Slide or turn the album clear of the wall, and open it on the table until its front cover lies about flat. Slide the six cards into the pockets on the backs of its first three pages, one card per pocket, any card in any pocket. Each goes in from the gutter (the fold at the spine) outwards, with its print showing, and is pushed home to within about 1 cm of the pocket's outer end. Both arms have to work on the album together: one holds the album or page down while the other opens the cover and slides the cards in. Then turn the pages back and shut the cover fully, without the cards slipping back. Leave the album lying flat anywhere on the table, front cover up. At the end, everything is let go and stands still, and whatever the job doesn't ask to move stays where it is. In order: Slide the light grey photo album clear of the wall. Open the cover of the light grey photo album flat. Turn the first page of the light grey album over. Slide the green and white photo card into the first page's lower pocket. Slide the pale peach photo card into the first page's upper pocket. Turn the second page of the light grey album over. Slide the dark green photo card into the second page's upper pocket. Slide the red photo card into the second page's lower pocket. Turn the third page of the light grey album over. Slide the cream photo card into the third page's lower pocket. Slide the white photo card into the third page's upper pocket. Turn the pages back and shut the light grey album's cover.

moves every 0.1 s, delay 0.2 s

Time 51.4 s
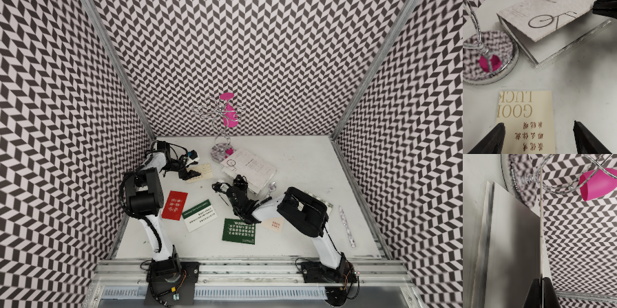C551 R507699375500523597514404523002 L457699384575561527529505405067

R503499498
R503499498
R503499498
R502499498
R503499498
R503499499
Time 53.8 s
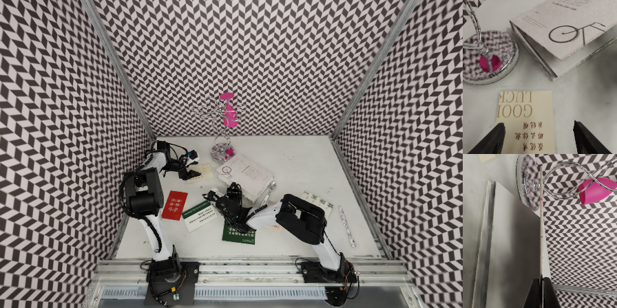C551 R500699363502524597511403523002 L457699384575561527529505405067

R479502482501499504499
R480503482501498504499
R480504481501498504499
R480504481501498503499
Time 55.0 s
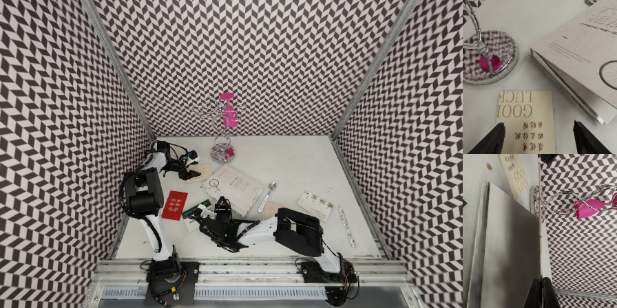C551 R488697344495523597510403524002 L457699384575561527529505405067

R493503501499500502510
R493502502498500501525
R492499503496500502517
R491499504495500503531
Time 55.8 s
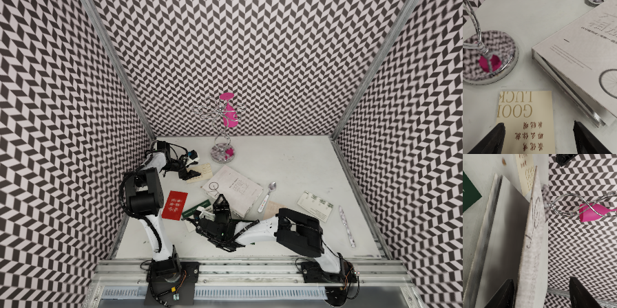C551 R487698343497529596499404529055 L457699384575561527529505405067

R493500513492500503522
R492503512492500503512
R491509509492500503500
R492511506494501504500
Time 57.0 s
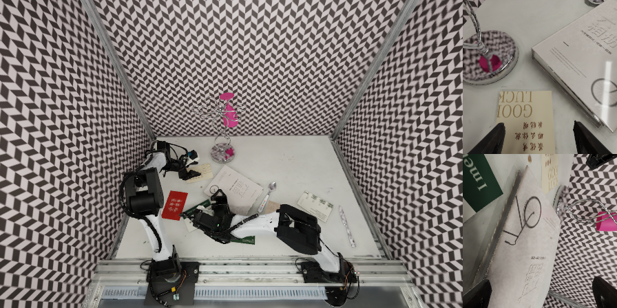C551 R486702346499543590489410543092 L457699384575561527529505405067

R493512507500502508500
R493512507500502508500
R493511506500502508500
R493511506500502508500
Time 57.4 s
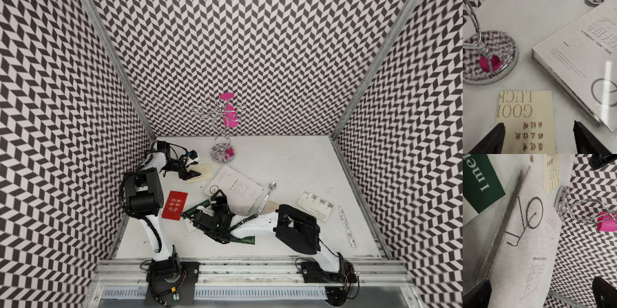C551 R486702346499543590489410543092 L457699384575561527529505405067

R493511506500502508500
R494509505500501507500
R495507504499501506500
R496506503499500504500
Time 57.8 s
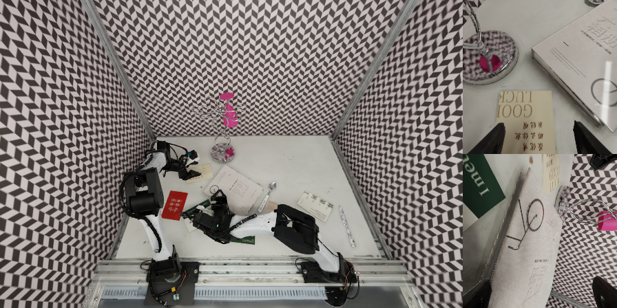C551 R486703346498543590492410542092 L457699384575561527529505405067

R498503502
R497498501
R498497500
R499497499
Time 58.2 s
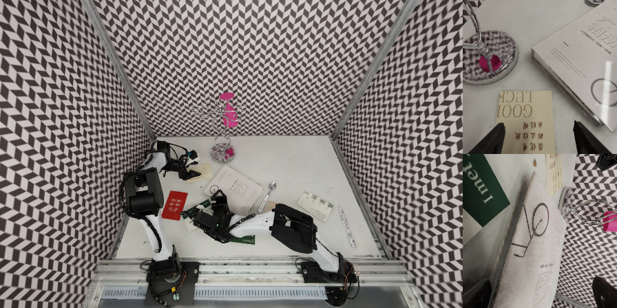C551 R485706347497544590495410544092 L457699384575561527529505405067

R500498499
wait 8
R502498502
R502498503500501500500
R502498504
R502496504
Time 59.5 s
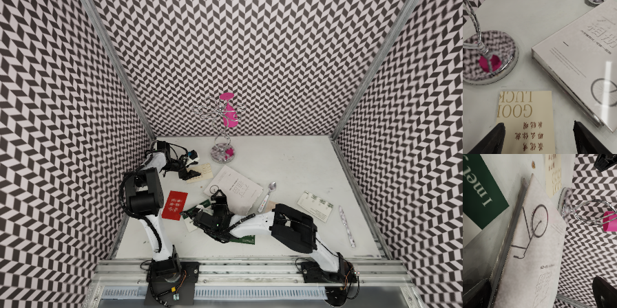C551 R485706347497544590495410543092 L457699384575561527529505405067

R501492504501501500500
R500488503502501501500
R500484502503501501500
R500480502504501501500
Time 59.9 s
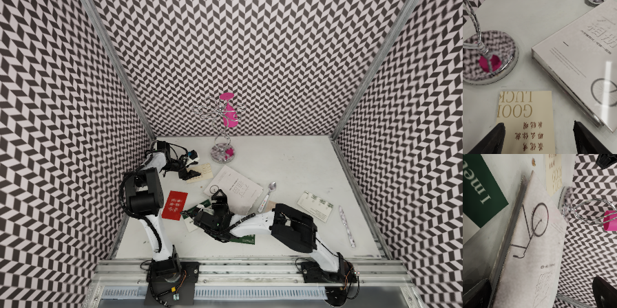C551 R485706348497544590495410543092 L457699384575561527529505405067

R500464501511501501500
R500449500517501501500
R500449501517502502500
R503442505518502503500
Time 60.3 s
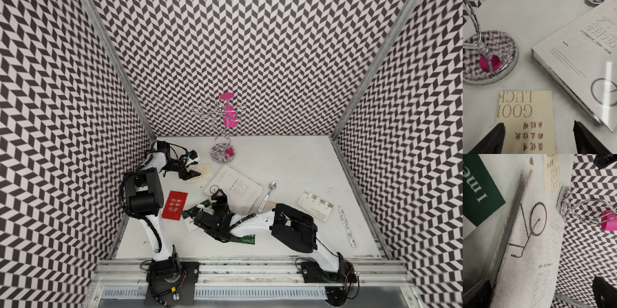C551 R486704348498541591494409541092 L457699384575561527529505405067

R506438510518503504500
R507445510515503504500
R510443514513503504500
R514443520510504504500
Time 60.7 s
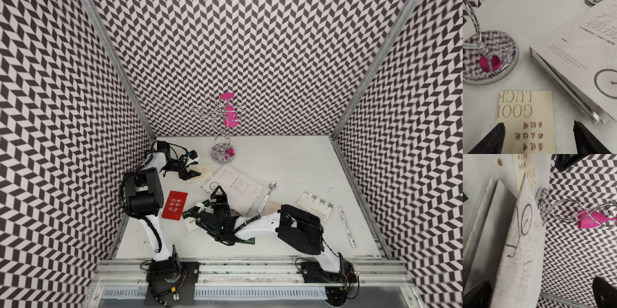C551 R486694348495529596492405529093 L457699384575561527529505405067

R514451519508504504500
R517451523506503504500 L510508493500501500500
R518454523504502503500 L519516485
R515462519503501502500 L519515485
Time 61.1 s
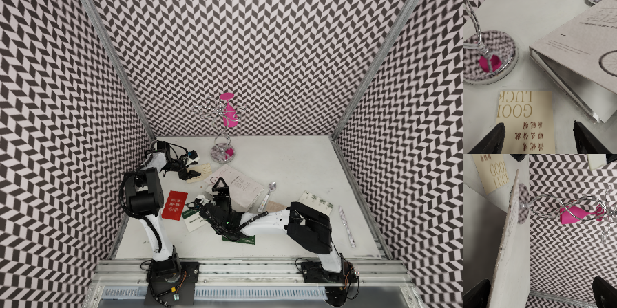C551 R488682353496521598494402521093 L457699384575561527529505405067

R516463522 L525510485502501500500
R516466523500499502500 L526504487504500501500
R514470522 L524503486504500501500
R517470525497499501500 L526506486504499501500
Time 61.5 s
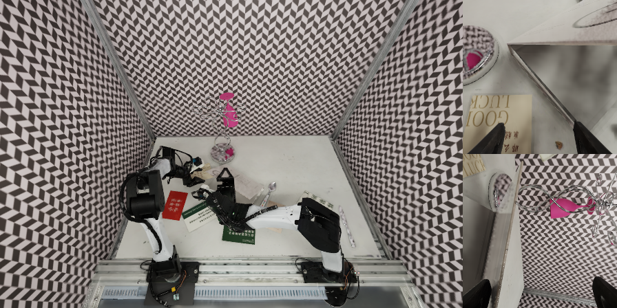C551 R494673359498519598495402519093 L463705377576561523528502404067

R517469527496499502500 L527512485503499501500
R515469525496498503500 L524516485
R517467528496498505500 L519526489
R518471529494498504500 L513531498503497502500
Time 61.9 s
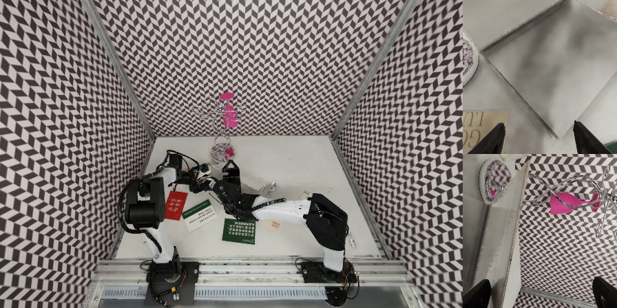C551 R500670367500524597493403524093 L472707368577560523527503404067

R515477525495498503500 L508528503504497502500
R518481527493498503500 L504519507504498501500
R520485528492497502500 L502511509503499501500
R516486523493497503500 L501511506
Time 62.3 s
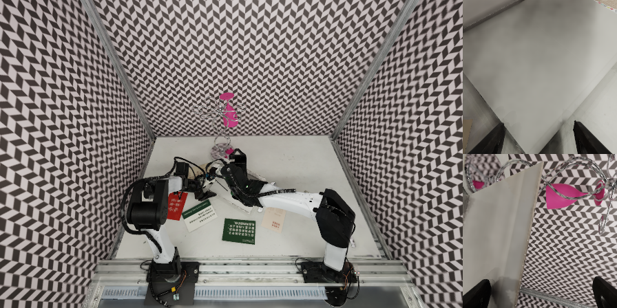C551 R506665376500529596495405529093 L477714364576560524527503404067

R518487526494498503500 L501511503
R518491527493497503500 L501511502
R514491523494497503500 L501511502
R516496527495498503500 L501509501
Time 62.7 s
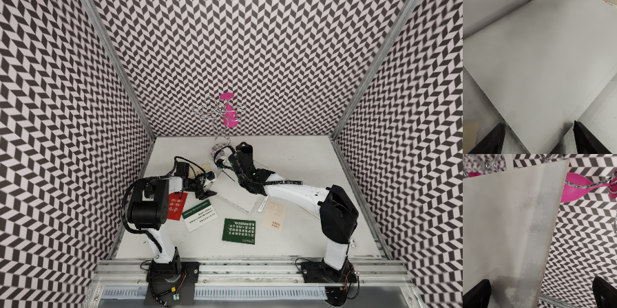C551 R513665385500537593495407537093 L477714366576560526528506404067

R515504528494497502500 L500505501
R509506523495497501500 L501504499
R511513527494497500500 L501504499
R510520528493497499500 L500503499
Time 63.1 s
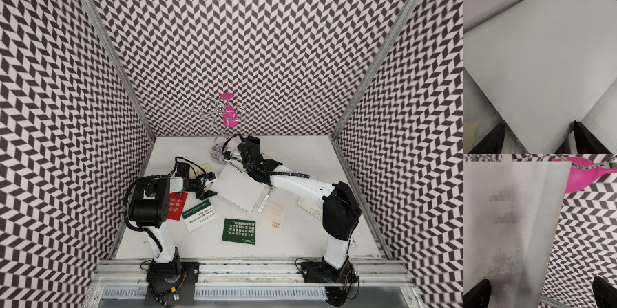C551 R520664393500542591498409542093 L477716366576560526528506404067

R506518524494496500500 L500503499
R508522525494497500500 L500503499
R507525524494496500500 L500503499
R503521521495496500500 L500503499
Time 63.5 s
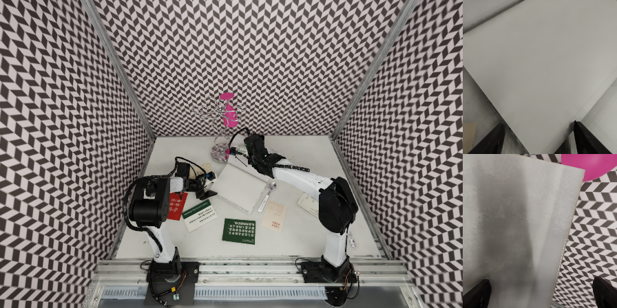C551 R526669401501548588498412548093 L477716366576560526528506404067

R504526521494496500500 L500503499
R504529521494497501500 L499503499
R501523518496497501500 L499503499
R501527516496497501500 L499503498
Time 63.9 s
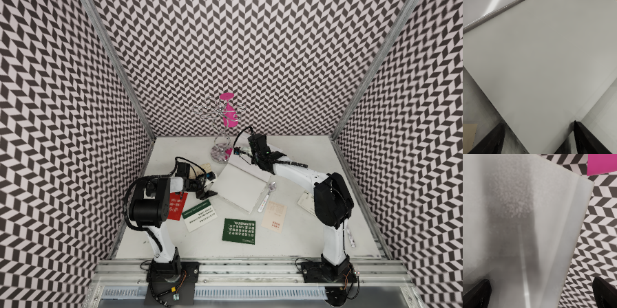C551 R530678407501553585497415553093 L477716367576560526528506404067

R498526514497497502500 L499502498
R497525514497497502500 L499502498
R496518512499497502500 L499502498
R496515510499497502500 L500502498
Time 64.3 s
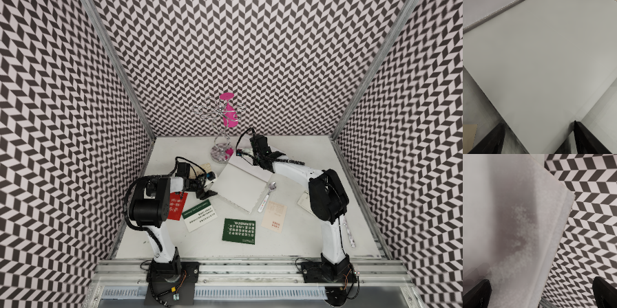C551 R533687410501558581497419558093 L478716367576560526528506404067

R495511509500497503500 L500502498
R495512508500498502500 L499502498
R495515507 L499502498
R496516506 L500502498
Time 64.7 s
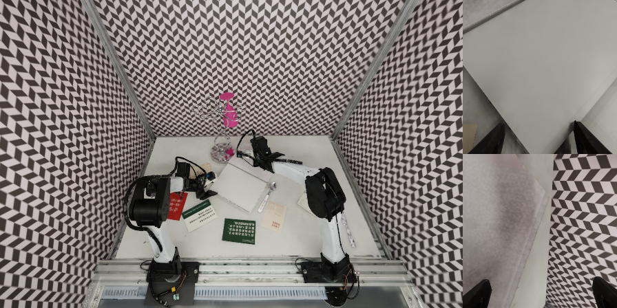C551 R533692411500560580497420560093 L478716367576560526528506404067

R496514506499498501500 L500502498
R496514505 L500502499
R497515505 L500501499
R498514505
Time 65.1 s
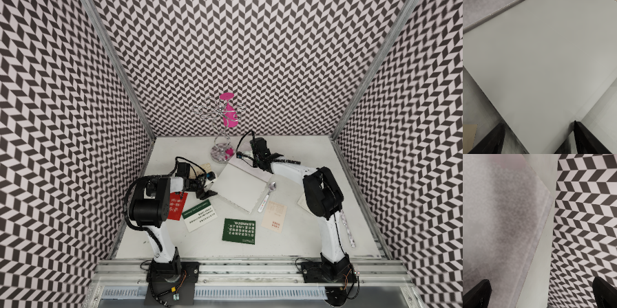C551 R533695412500561579496421561093 L478716367576560526528506404067

R498512504
R498510504
R497509504
R497509504
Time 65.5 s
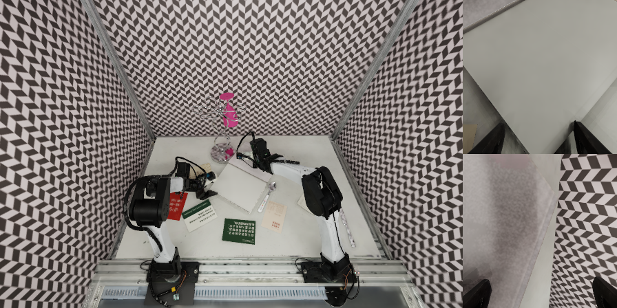C551 R533697412500561579497421561093 L478716367576560526528506404067

R497509503
R497508503
R498506503
R499503502
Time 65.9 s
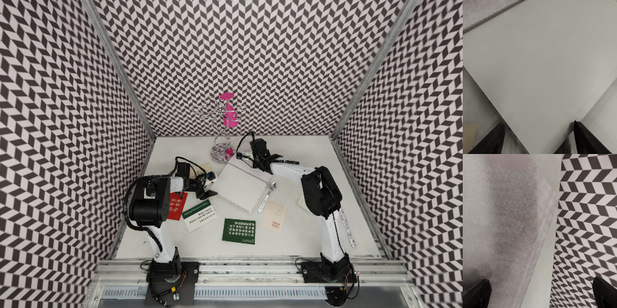C551 R533698413500561579497421561093 L478716367576560526528506404067

hold
R499498501
R499498500
hold
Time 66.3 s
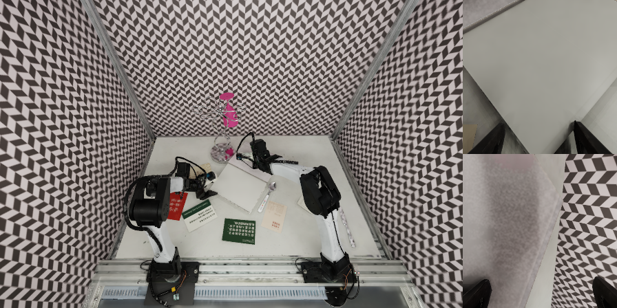C551 R533699413499561579496421561093 L478716367576560526528506404067

hold
R500484500 L496499498
R500469500 L492497497
R500455500 L488495496
R490447485503500501500 L485475494
R482444467505499501500 L486452495
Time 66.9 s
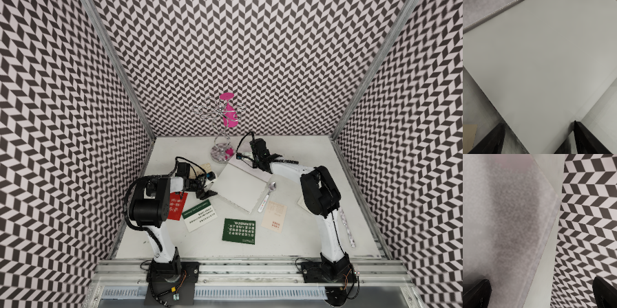C551 R532697414499562579496421562093 L477716366575561525528505404067

R477454456505499501500 L486442511506499496500
R473465451505499501500 L487437527510498495500
R477479455504501501500 L487446533511498495500
R491488470503503500500 L490459525508499495500
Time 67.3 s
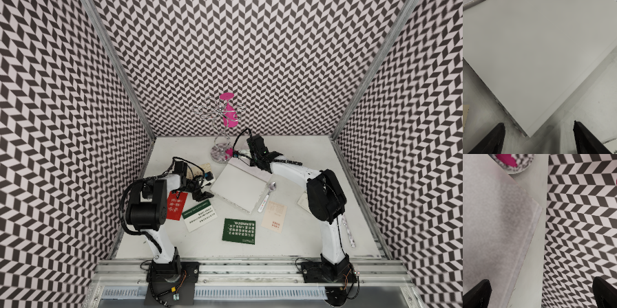C551 R526686406495559581494419559093 L473713363572566521529499404067

R493488472504505501500 L489468526507499495500
R490484470505505502500 L488475530506499495500
R485480464506504503500 L485476537507498494500
R486477471506503504500 L487475531508499494500
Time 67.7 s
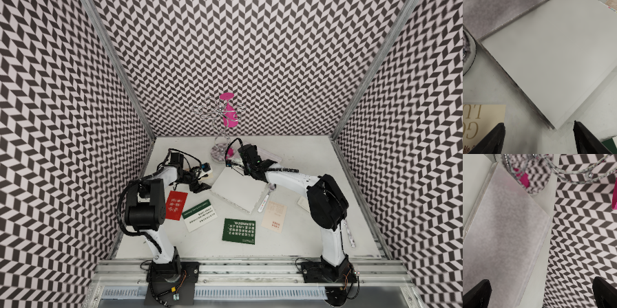C551 R519687395495560580491420559093 L470706370572566523531500405067

R487479471507503504500 L488478530509499494500
R489482471507505504500 L488482531509499494500
R487486466507505503500 L487486536509498494500
R489484473506504504500 L489483530509498494500
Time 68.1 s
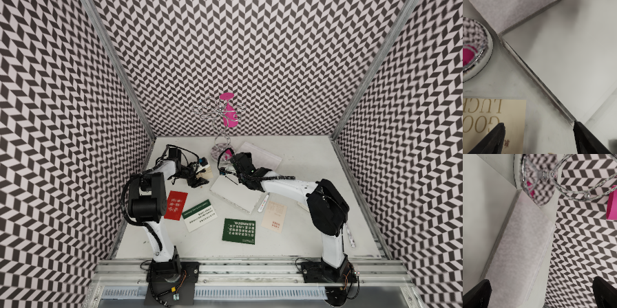C551 R512687385494558581490419557093 L467707378571566524533499405067

R488484471506504504500 L492478522510499494500
R489484471506505505500 L496473516510500494500
R487486466507505504500 L496472515510500494500
R490486473506504504500 L496472515510500494500
